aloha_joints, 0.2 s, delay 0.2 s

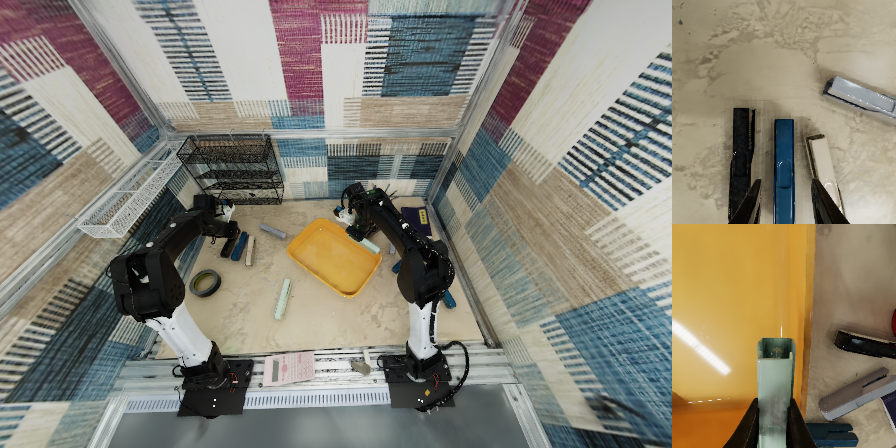R joints 21 117 110 -71 1 -29, 414 -151 142, 19 6 -98, 75 -66 10, 19. L joints 9 111 88 -38 7 12, 477 358 109, 49 -4 -87, -9 -100 0, 34. Camera -49 -65 794, 63 0 -78, -2 -100 -1
[0.152, 1.929, 1.529, -0.660, 0.126, 0.212, 0.37, 0.371, 2.042, 1.925, -1.238, 0.020, -0.498, 0.21]

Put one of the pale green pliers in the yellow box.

[0.152, 1.929, 1.529, -0.660, 0.126, 0.212, 0.36, 0.372, 2.086, 1.921, -1.200, -0.007, -0.518, 0.00]
